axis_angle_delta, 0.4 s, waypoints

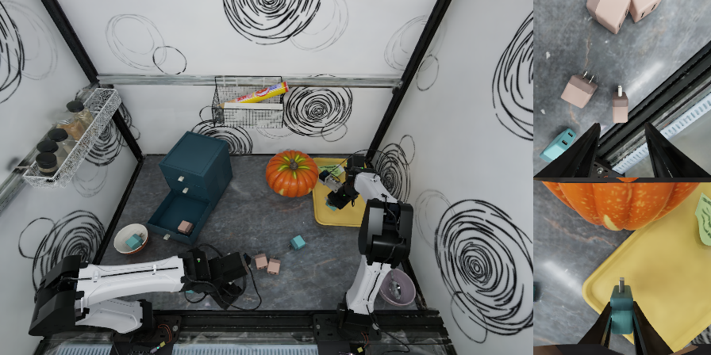R 420 -326 83, 26 19 -95, 66 -75 4, 26. L 87 57 85, 7 -18 -98, -69 -72 8, 59. Camera -122 -52 887, 64 -1 -77, -1 -100 1

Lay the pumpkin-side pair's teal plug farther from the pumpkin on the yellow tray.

right position: 0.5 0.4 -3.3; rotation: 0.11 0.98 0.14 4.6; gripper: 0.0
left position: 0.2 -0.6 -2.7; rotation: 0.93 0.37 0.00 6.0; gripper: 5.4
